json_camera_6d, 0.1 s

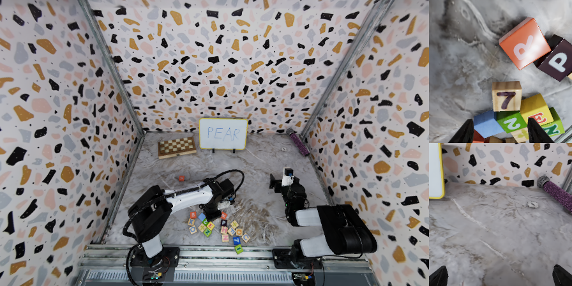R 351 173 897, 3 -56 83, 100 -3 -6, 94. L -20 342 810, -5 69 73, 39 68 -62, 48. Camera 883, 2 -66 -75
{"right": {"position": [0.351, 0.173, 0.897], "rotation": [-0.059, -0.827, -0.559, 0.998, -0.033, -0.057], "gripper": 0.094}, "left": {"position": [-0.020, 0.342, 0.810], "rotation": [0.918, -0.256, 0.302, 0.393, 0.680, -0.619], "gripper": 0.048}}

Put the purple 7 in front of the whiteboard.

{"right": {"position": [0.351, 0.173, 0.897], "rotation": [-0.059, -0.827, -0.560, 0.998, -0.033, -0.057], "gripper": 0.094}, "left": {"position": [-0.012, 0.342, 0.815], "rotation": [0.915, -0.287, 0.283, 0.403, 0.691, -0.600], "gripper": 0.048}}
